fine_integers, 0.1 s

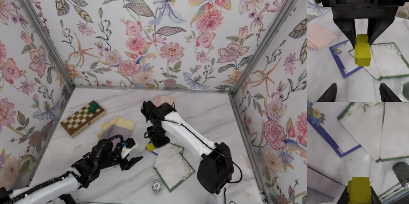R 280 -43 137, -6 8 -99, -86 -52 1, 27. L 237 42 136, 46 -77 -44, -86 -51 1, 64. Camera -41 -37 861, 62 2 -78, 5 -100 1
27968,-4277,13710,-26949,15237,1489,2660,23749,4211,13603,19929,-11320,12406,6381

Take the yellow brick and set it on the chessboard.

28112,-4146,13527,-26912,15417,1519,1548,23402,4169,13591,19957,-11280,12448,6364
